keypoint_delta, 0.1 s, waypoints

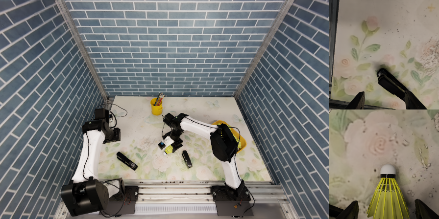R 37 816 371, -26 93 -26, -65 3 76, 71. L -287 694 368, -5 95 30, 99 0 17, 52. Camera 883, 0 77 64, 100 0 0

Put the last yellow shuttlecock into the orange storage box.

R487547489488501506499496503 L501500501502500500493499498
